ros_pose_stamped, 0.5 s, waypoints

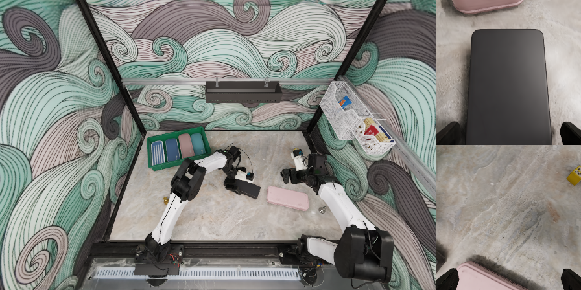R 330 -306 147, 65 13 -75, 18 -98 -1, 94. L 322 -71 23, -27 -55 -79, -90 43 1, 93. Camera -128 50 895, 65 1 -76, 1 -100 -1
right_pose: {position: {x: 0.3300, y: -0.3061, z: 0.1474}, orientation: {x: -0.932, y: -0.085, z: -0.350, w: 0.037}}
right_gripper: {position: 0.0937}
left_pose: {position: {x: 0.3221, y: -0.0708, z: 0.0231}, orientation: {x: 0.507, y: -0.799, z: 0.167, w: 0.277}}
left_gripper: {position: 0.0926}

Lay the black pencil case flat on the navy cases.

right_pose: {position: {x: 0.3296, y: -0.3062, z: 0.1472}, orientation: {x: -0.932, y: -0.085, z: -0.349, w: 0.038}}
left_pose: {position: {x: 0.3241, y: -0.0697, z: 0.0216}, orientation: {x: 0.511, y: -0.798, z: 0.168, w: 0.271}}
left_gripper: {position: 0.0934}
